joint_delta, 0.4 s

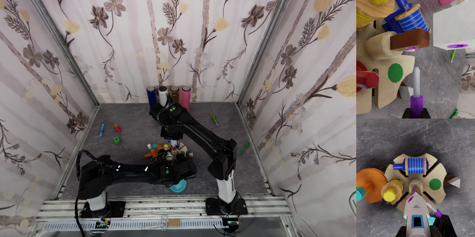R joints 48 110 119 -90 13 55, 281 -46 226, 25 -5 -97, -14 -99 2, 22. L joints -75 105 69 -19 -46 -114, 223 -89 121, 80 -23 -56, 39 -50 77, 10. Camera -141 -59 877, 64 -1 -77, -2 -100 0

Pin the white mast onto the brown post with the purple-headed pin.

R501493461528505492478 L500500500500500500490
